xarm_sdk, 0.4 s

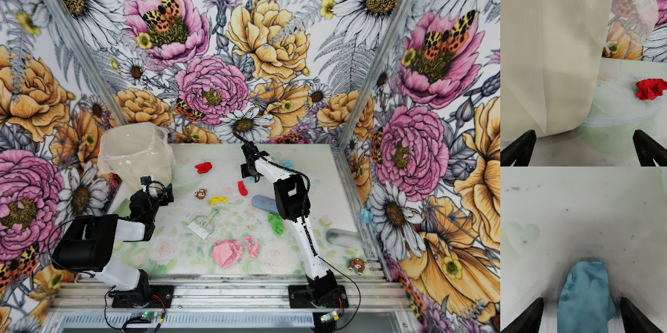R 543 -80 14, 43 6 -90, 15 -99 0, 73. L 398 327 103, 96 8 -26, 9 -100 4, 94. Camera -130 -72 878, 64 0 -77, 0 -100 0
right.set_servo_cartesian([543.0, -80.1, 14.2, -179.9, -25.9, 8.3])
right.set_gripper_position(664)
left.set_servo_cartesian([398.3, 327.1, 103.0, 171.8, -74.5, 13.0])
left.set_gripper_position(849)

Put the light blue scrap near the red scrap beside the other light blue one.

right.set_servo_cartesian([540.0, -82.3, 12.2, -180.2, -25.0, 8.5])
right.set_gripper_position(298)
left.set_servo_cartesian([398.4, 327.2, 103.3, 171.9, -74.5, 13.0])
left.set_gripper_position(850)
